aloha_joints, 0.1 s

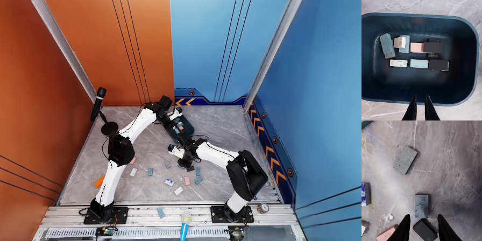R joints 39 94 58 -37 -9 -24, 253 -70 56, 14 30 -94, 90 -44 -1, 38. L joints -31 139 136 -64 10 23, 469 -3 117, 26 -33 -91, -82 -57 -3, 11. Camera -126 -61 874, 64 0 -76, -1 -100 -1
[-0.535, 2.424, 2.372, -1.114, 0.166, 0.405, 0.12, 0.676, 1.645, 1.020, -0.648, -0.157, -0.424, 0.41]

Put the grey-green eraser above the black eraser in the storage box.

[-0.525, 2.456, 2.351, -1.060, 0.225, 0.451, 0.12, 0.675, 1.643, 0.994, -0.638, -0.159, -0.418, 0.40]
